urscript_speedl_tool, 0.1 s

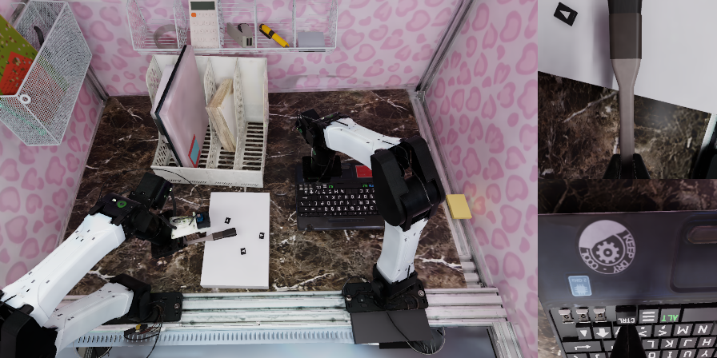R 126 819 457, 3 100 0, 100 -3 0, 0. L -234 785 267, 29 96 5, 24 -2 -97, 10. Camera 875, -2 87 50, 100 2 0

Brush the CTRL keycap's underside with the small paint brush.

speedl(in_tool([-0.004, 0.000, 0.019, 0.00, 0.00, 0.00]), a=5) # right
rq_move(255) # right
speedl(in_tool([0.000, 0.000, 0.000, 0.00, 0.00, 0.00]), a=5) # left
rq_move(255) # left
